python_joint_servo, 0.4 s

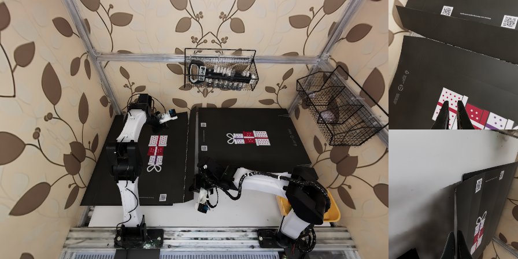R joints 57 100 60 -15 -20 -115, 186 83 84, 2 65 -76, 2 76 65, 2. L joints -1 123 115 -60 29 69, 494 220 163, 32 -48 -82, -93 -31 -19, 9. Camera -123 79 885, 64 -1 -77, -1 -100 1
right.servo_j([0.990, 1.746, 1.045, -0.265, -0.345, -2.006])
right.gripper.move(0.002)
left.servo_j([-0.009, 2.149, 2.001, -1.053, 0.508, 1.205])
left.gripper.move(0.009)

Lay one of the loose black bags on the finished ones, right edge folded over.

right.servo_j([1.011, 1.883, 1.147, -0.198, -0.382, -2.004])
right.gripper.move(0.000)
left.gripper.move(0.008)
